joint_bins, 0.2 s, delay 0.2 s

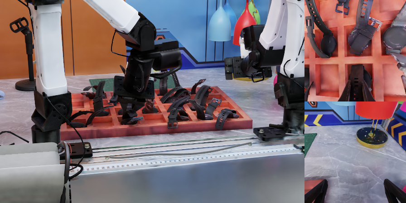R joints 4 89 19 46 11 3, 374 -318 82, 91 -15 -40, -14 -99 4, 96. L joints -73 88 48 -46 -29 -64, 152 93 52, 47 11 -87, -9 -98 -17, 19. Camera -1071 299 471, 93 -21 -30, -22 -98 0

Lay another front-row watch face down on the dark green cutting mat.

128 128 128 128 128 128 255 145 124 155 109 130 153 38
